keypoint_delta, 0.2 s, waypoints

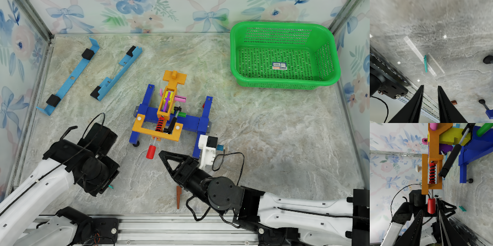R -55 631 174, -78 10 62, 12 99 -1, 31. L -234 766 142, 4 100 -1, 57 -1 82, 28. Camera 844, -1 92 39, 100 1 0

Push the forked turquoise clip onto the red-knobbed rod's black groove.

R500500500499496500501505500 L495507495492500508493499497
